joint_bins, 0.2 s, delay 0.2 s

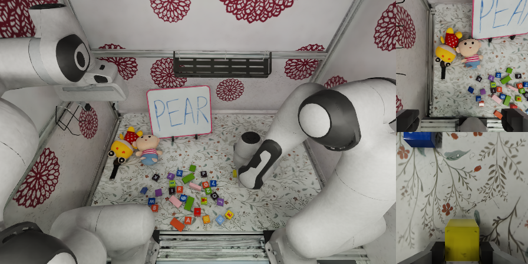R joints 14 15 7 -160 -23 175 -1, 318 -144 36, 0 0 -100, 100 -1 0, 29. L joints 4 -40 5 -136 3 96 52, 330 374 466, 0 0 -100, 1 -100 0, 78. Camera -125 62 888, 64 -1 -77, 0 -100 0

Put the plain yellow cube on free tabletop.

128 128 128 128 128 128 128 59 128 128 128 128 128 128 128 255
